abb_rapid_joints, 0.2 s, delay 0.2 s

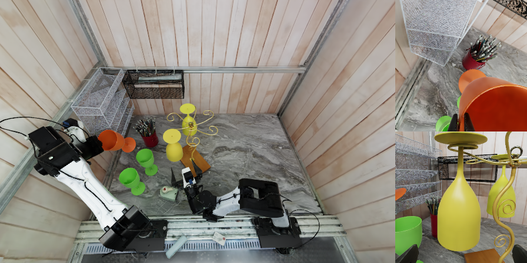R joints 82 119 54 86 57 -19, 210 128 223, 91 37 18, 37 -93 1, 91. L joints 50 70 93 -74 34 11, 244 448 361, 76 4 -65, 30 -91 30, 5. Camera -124 66 882, 63 -1 -78, -2 -100 0
T_ROB_R: MoveAbsJ [81.5,118.6,54.4,85.5,57.4,-19.3], vmax, fine, tool0;
T_ROB_R: g_MoveTo 90.6;
T_ROB_L: MoveAbsJ [49.6,69.7,92.5,-73.7,34.0,11.4], vmax, fine, tool0;
T_ROB_L: g_MoveTo 4.6;

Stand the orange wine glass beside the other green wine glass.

T_ROB_R: g_MoveTo 92.0;
T_ROB_L: MoveAbsJ [39.9,77.1,91.6,-72.8,11.9,11.6], vmax, fine, tool0;
T_ROB_L: g_MoveTo 0.0;
